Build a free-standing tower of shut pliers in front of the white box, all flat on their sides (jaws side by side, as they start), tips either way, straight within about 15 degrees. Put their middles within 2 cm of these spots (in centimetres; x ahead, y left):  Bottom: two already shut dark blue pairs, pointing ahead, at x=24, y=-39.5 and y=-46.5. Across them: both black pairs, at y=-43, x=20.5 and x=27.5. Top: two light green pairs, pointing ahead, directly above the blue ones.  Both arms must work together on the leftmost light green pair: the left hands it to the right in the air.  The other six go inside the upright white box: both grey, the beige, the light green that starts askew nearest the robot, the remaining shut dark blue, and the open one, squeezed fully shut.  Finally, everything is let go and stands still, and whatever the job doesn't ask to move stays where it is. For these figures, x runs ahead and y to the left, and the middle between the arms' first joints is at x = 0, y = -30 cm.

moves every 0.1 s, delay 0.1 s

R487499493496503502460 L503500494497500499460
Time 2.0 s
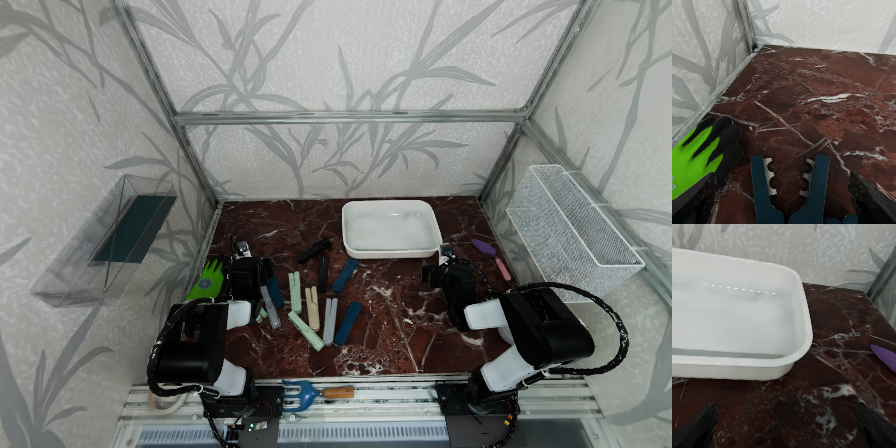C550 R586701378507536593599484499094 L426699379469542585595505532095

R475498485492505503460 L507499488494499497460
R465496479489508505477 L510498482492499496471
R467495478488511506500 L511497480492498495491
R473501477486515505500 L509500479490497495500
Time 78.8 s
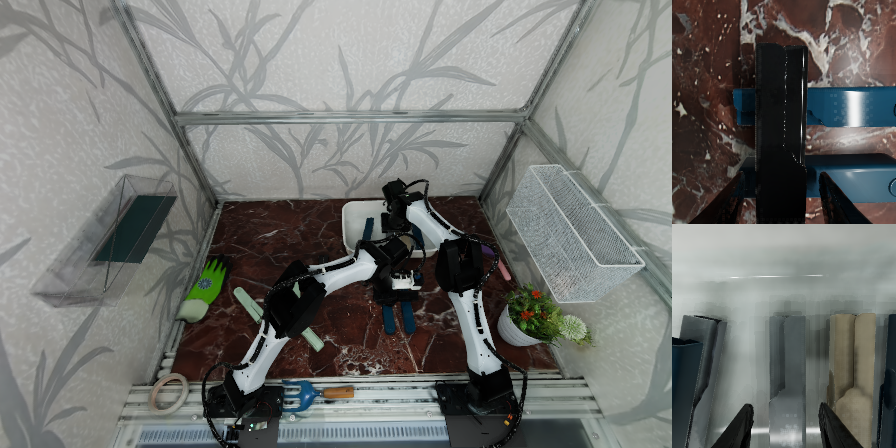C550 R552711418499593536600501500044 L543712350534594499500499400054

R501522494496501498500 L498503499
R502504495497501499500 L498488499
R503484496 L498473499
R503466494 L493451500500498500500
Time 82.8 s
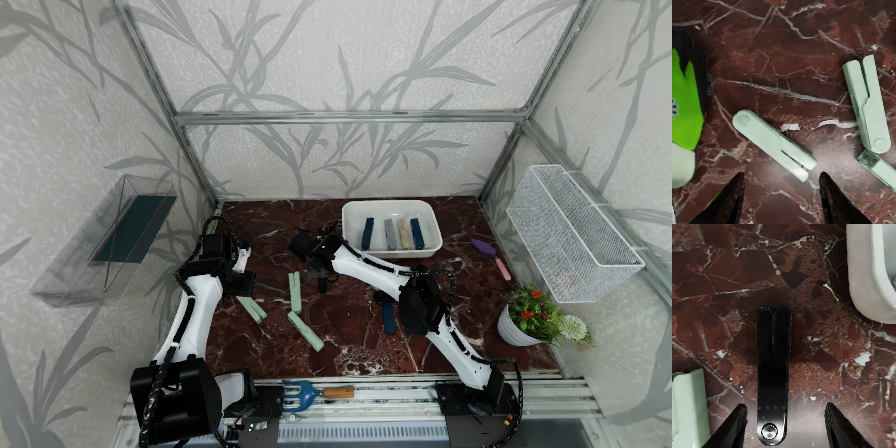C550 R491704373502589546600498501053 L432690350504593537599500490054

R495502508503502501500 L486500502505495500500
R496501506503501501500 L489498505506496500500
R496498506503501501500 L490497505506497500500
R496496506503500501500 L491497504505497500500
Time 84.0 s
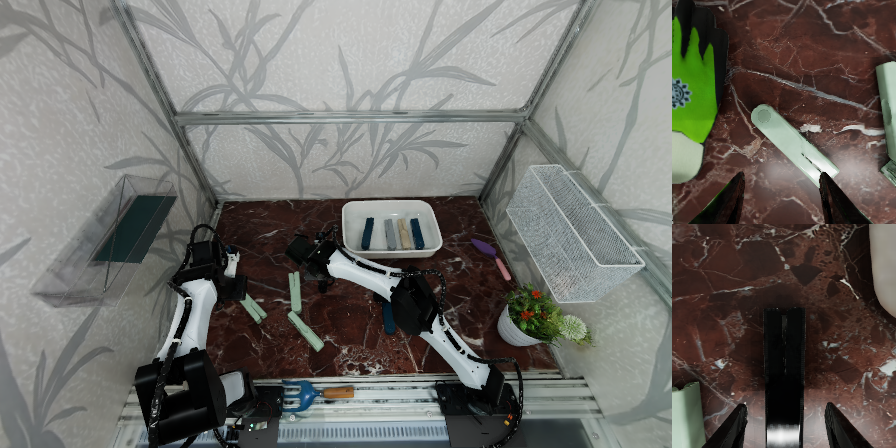C550 R489710375502588547600498500053 L425694350501592539600499499054

R500490504 L499495503503500500500
R500491503 L500495502
R500492502 L500495501
R500494501 L500496501
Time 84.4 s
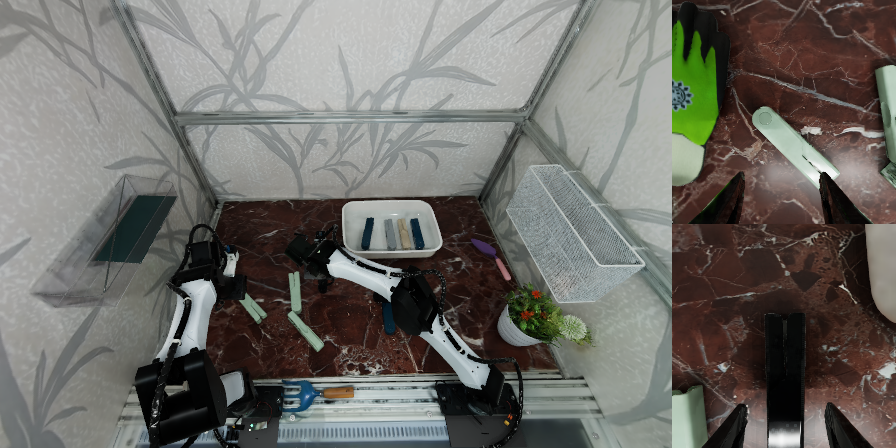C550 R489709375502588548600498499053 L425694350501592540600499499054

R500494501 L499497501
R500494501
R500494501
R500495501
R500495501
R500495501
R500495501
R500495500
R500495500
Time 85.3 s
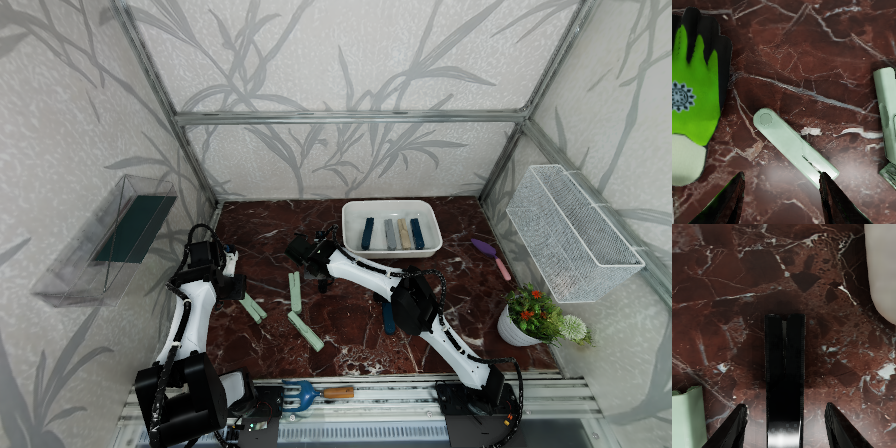C550 R489709376502588548600498500053 L425693350501591541600499499054

R500496500
hold
hold
R500503499
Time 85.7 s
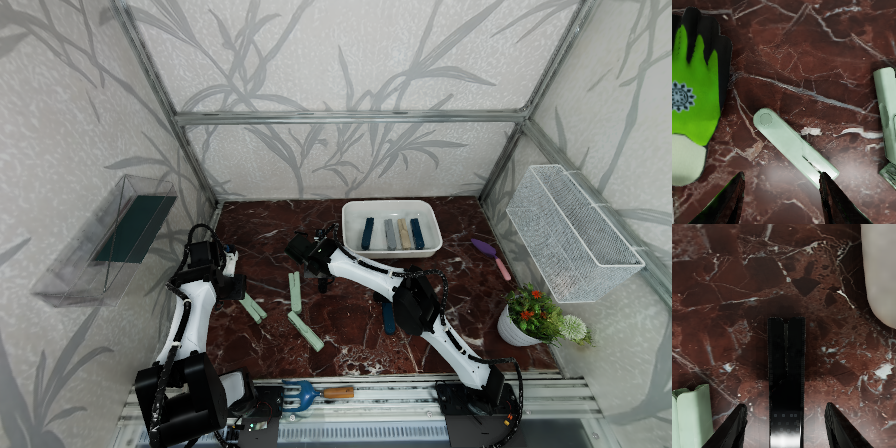C550 R488707376501587549600499500053 L425693350501591541600499499054

R500503499
R501504499
R501503500
R501503499
R500503499
R500503499
R501514499
R501524500
R501531499
R499530500
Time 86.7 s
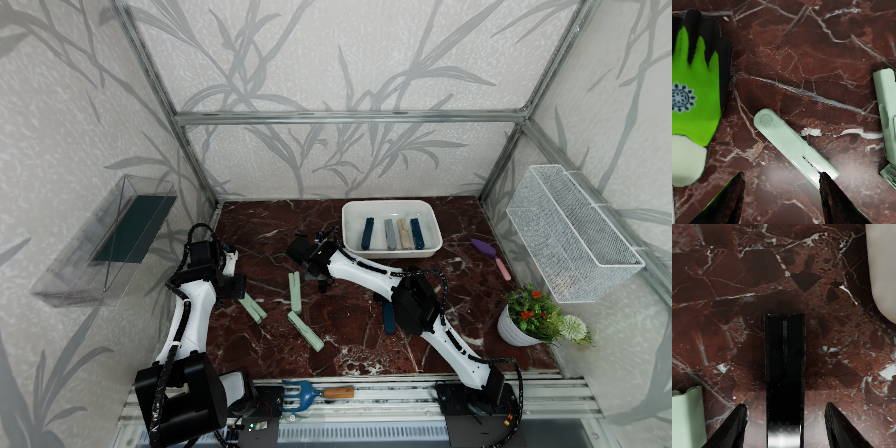C550 R489711375502587549600498500053 L425693350501591541600499499054

R497525502
R497524502
R498520501
R499517500
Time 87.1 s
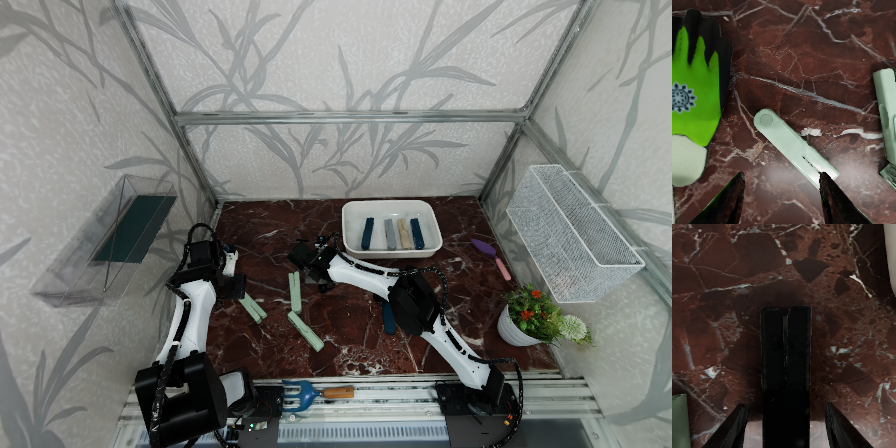C550 R489716376500587549600500500053 L425693350501591541600499499054

R500515499499500498495
R501515499499500498495
R502515499498501498494
R502515499498501498494
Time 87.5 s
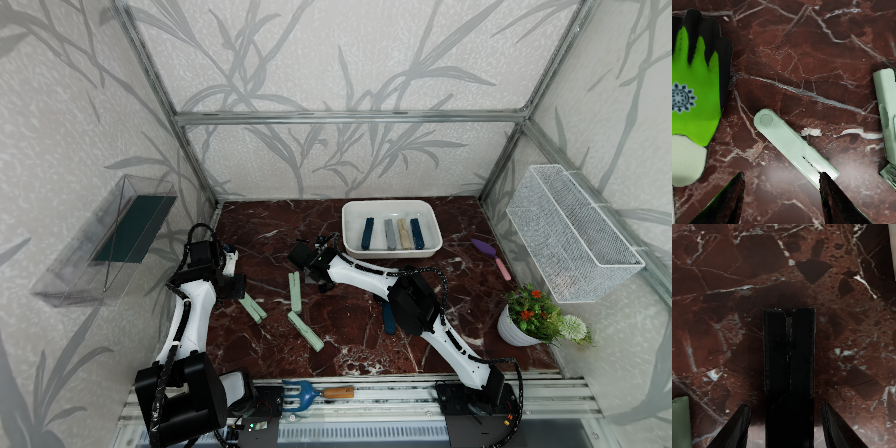C550 R488716376500587550600501500047 L425693350501591541600499499054

R502515499498500498494
R501513498499500498494
R501508499499500499494
R500503499500500500494
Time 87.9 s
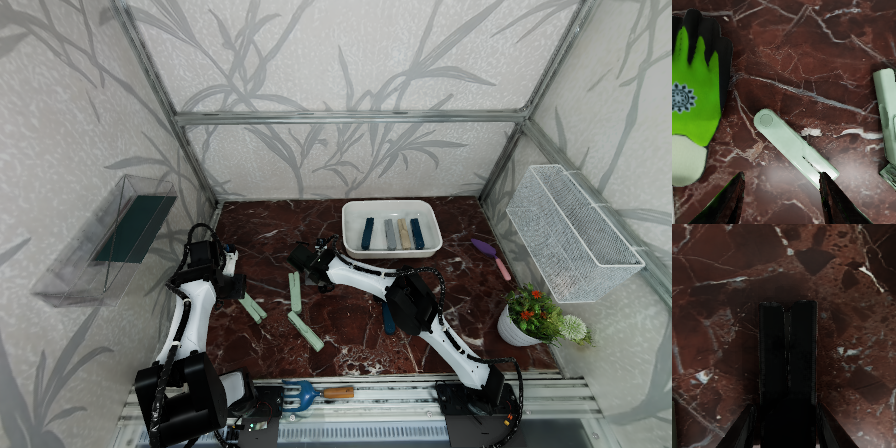C550 R489719376501587549600499500039 L425693350501591541600499499054

R501501500500501500494
R501501500500500500494
R501501500500500499494
R501502499500500499494
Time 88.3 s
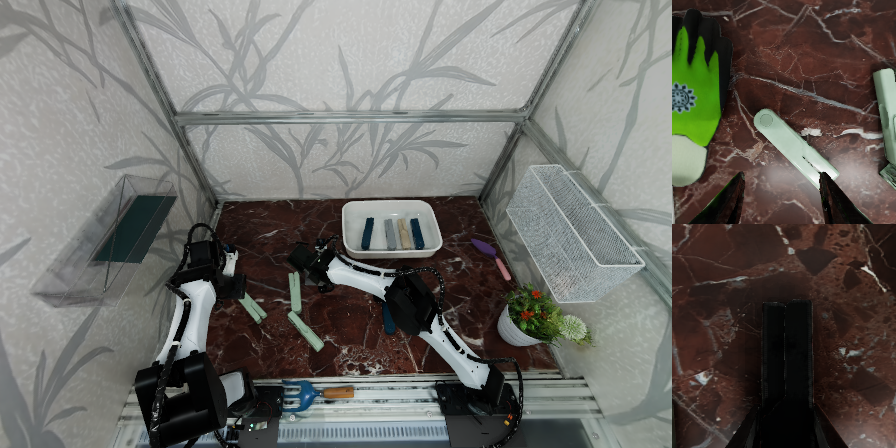C550 R488719376501587549600499500031 L425693350501591541600499499054

R501501499499500499494
R502502499499500499495
R502501500500500499495
R501486499500500499507
R501471499
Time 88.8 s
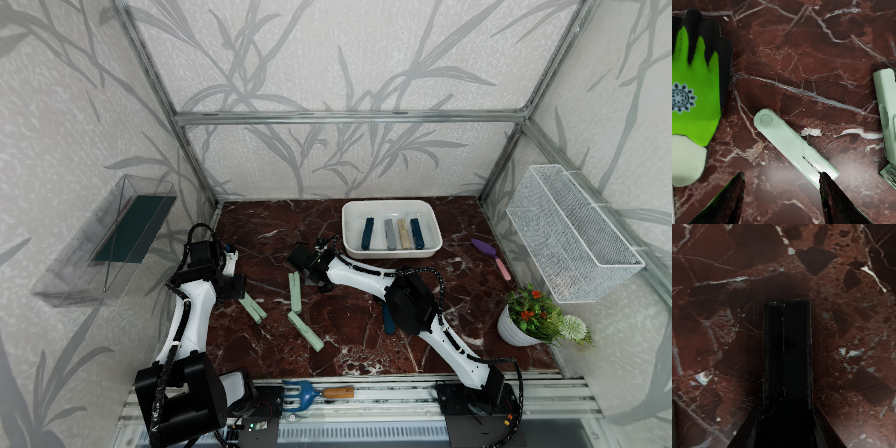C550 R488719376501587549600499500031 L425693350501591541600499499054

R504450498500498500500
R506432497501495501500
R517436489501487501500
R524435482501479503500
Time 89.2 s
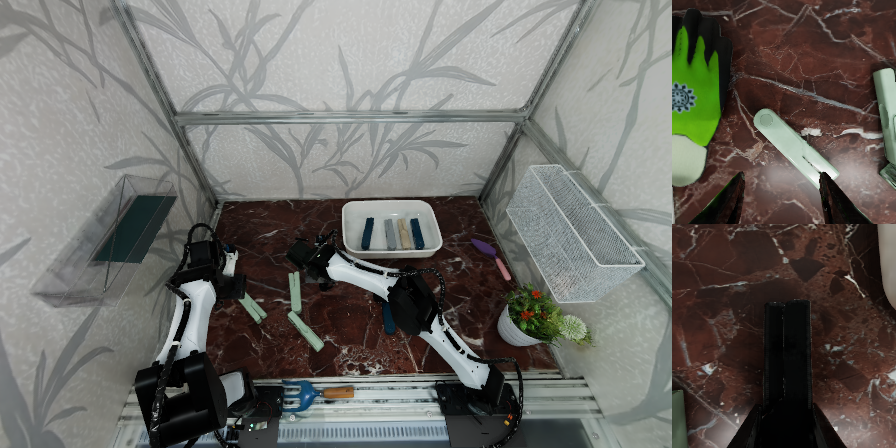C550 R490713374504588547600495502031 L425693350501591541600499499054

R528444479502474506500
R522454483504472509500
R517467485504470510500
R513475484504469509500
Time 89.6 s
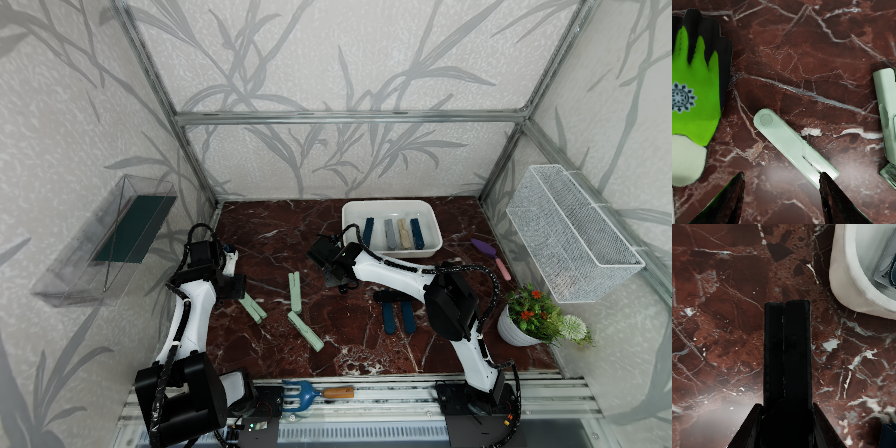C550 R506703365495590543596493526031 L425693350501591541600499499054

R512476483504468509500
R512474483504467510500
R513472483505467511500
R513472483505467511500
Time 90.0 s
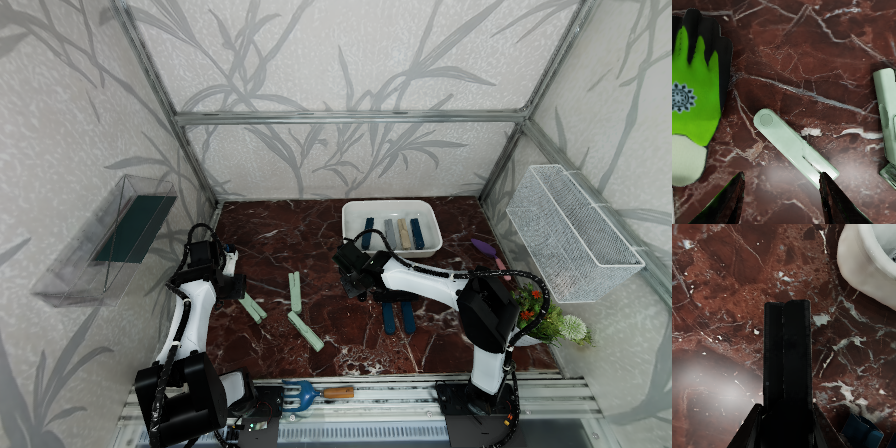C550 R516704357483591537586496552031 L425693350501591541600499499054

R514474481505467510500
R514476479504466510500
R515478478504466509500
R516479477504466509500
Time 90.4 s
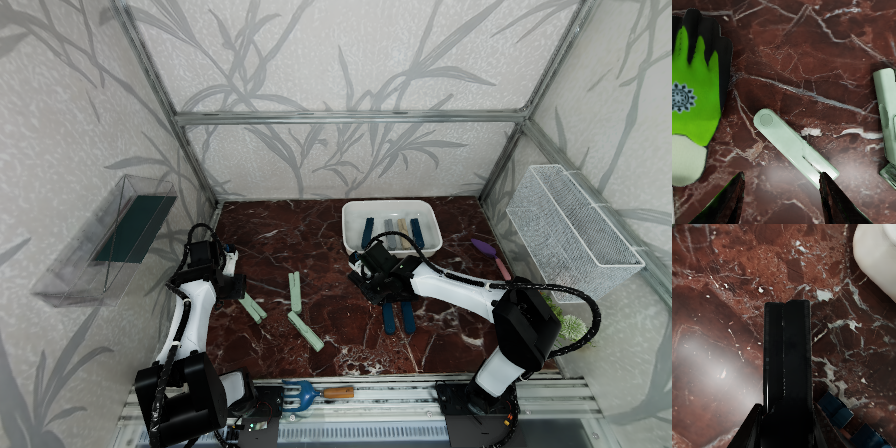C550 R526702351471591529569499573031 L425693350501591541600499499054

R517480475504465509500
R518482473503465508500
R520484471503465508500
R521486469502464507500
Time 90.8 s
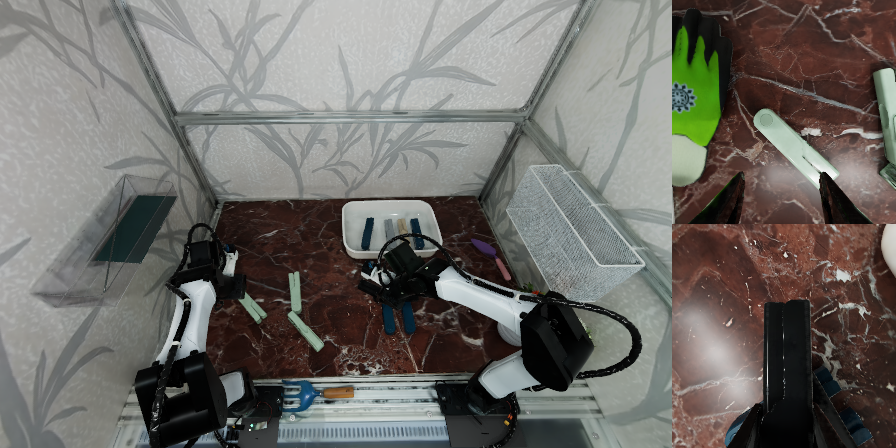C550 R536700345462590520547500588031 L425693350501591541600499499054

R521490467502464507500
R519492468501466507500
R512493472501472507500
R505497476501478507500
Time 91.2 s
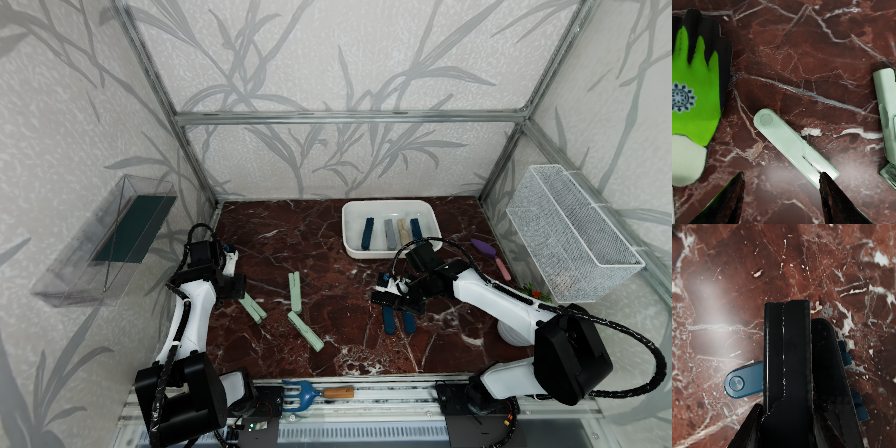C550 R544701339458590509524501597031 L425693350501591541600499499054

R500500481502482508500
R499501484502486508500
R497499489502489508500
R496496493503491508500
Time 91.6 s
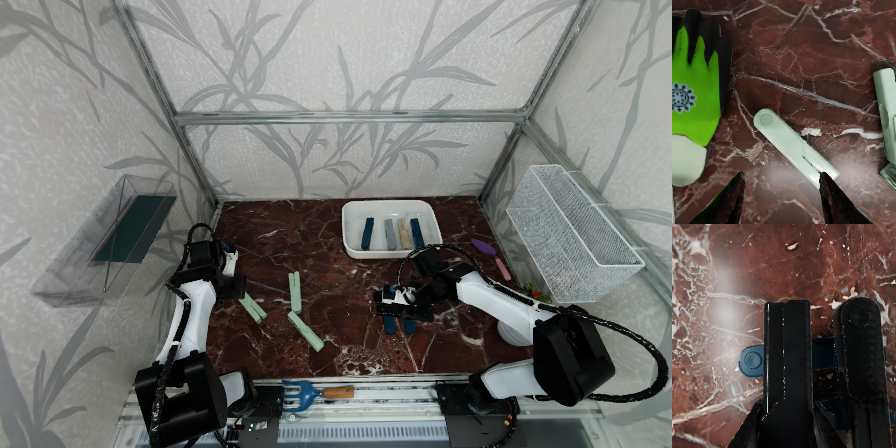C550 R548706334457590501509503600031 L425693350501591541600499499054

R494495495503492508500
R494497495502493508500
R494497495502494508500
R495498495501494508500
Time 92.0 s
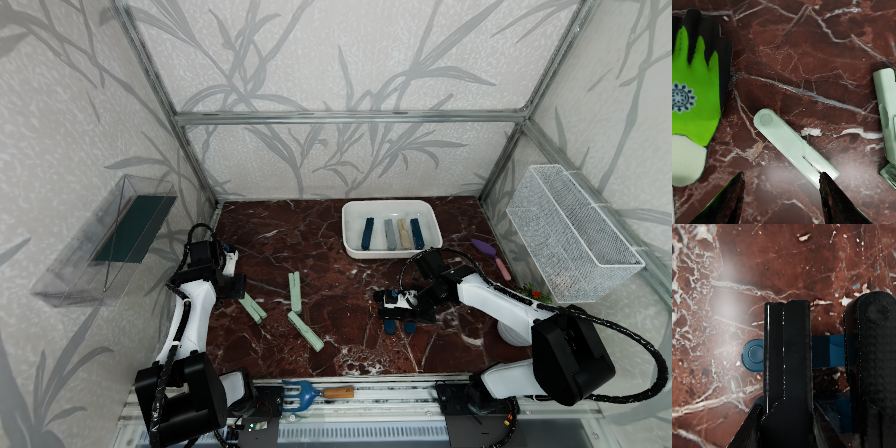C550 R549707333456590500505502600031 L425693350501591541600499499054

R494497495501495507500
R493494496501496507500
R492493496500496507500
R492492496500497507500
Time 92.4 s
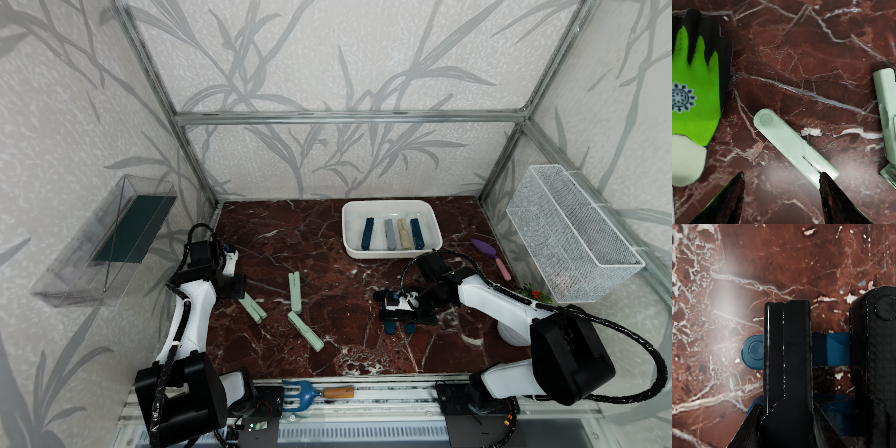C550 R550709333456590500503501600031 L425693350501591541600499499054

R491492496500497507500
R491492497500498507500
R493493497500498506500
R495494498500498505500
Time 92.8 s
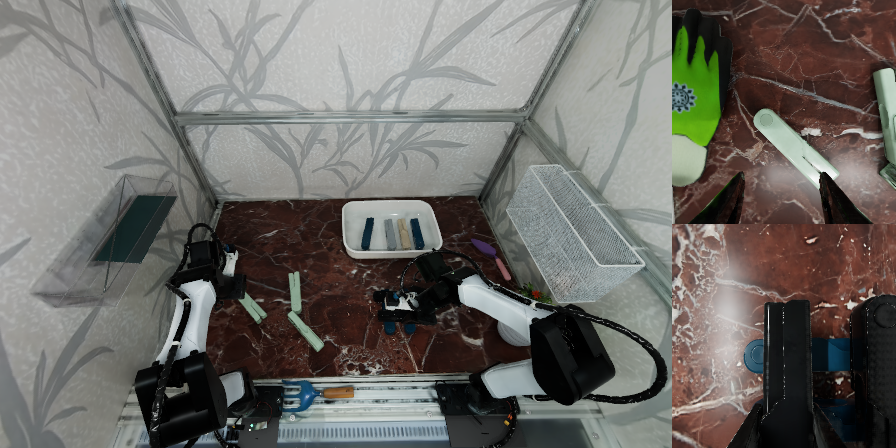C550 R548708332453588499501501600031 L425693350501591541600499499054

R497495499501499503500
R499496500
R500498500
hold
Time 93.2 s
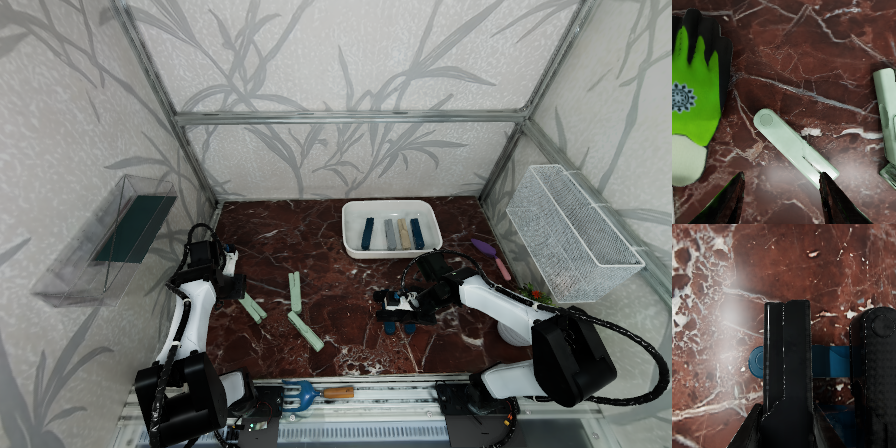C550 R547707332450587499500501600031 L425693350501591541600499499054

hold
hold
R501506499
R501512498
R501516498
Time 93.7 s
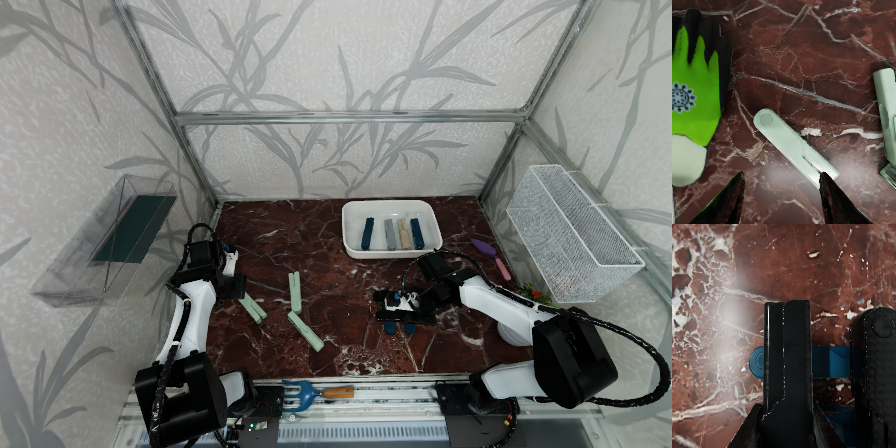C550 R547707332450587499500501600031 L425693350501591541600499499054

R500516500
R500511503
R499507504
R500505503500500499524
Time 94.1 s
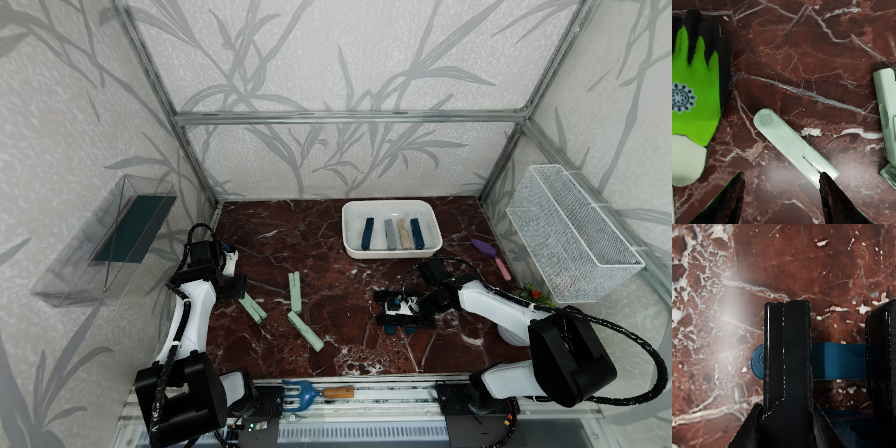C550 R548711331450586499500501600031 L425693350501591541600499499054

R500504501499500499524
R501504501498500499514
R501505500
R500504500
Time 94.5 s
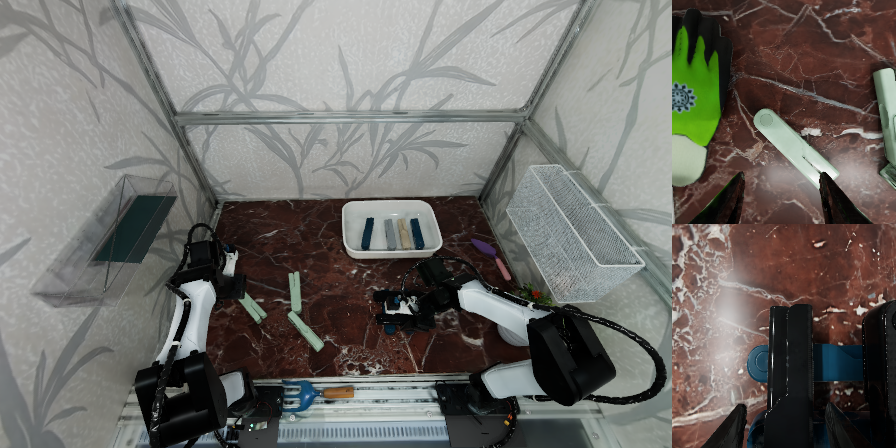C550 R548711331450586499500500600054 L425693350501591541600499499054

hold
R500485502 L500501500499497499500
R500470502 L500503501497494499500
R498457502501501500495 L499504502495491498500
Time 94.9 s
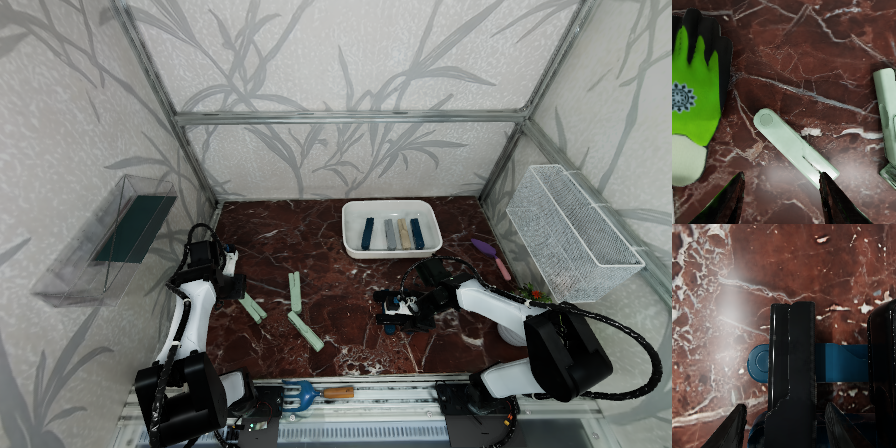C550 R548711331450587498500502600054 L425693350501591541600499500054

R496449500501502500495 L499504503494488498500
R497452495 L500504502495488497500
R485466491497507498500 L501504502495487497500
R473480488495512497500 L500505501494487497500
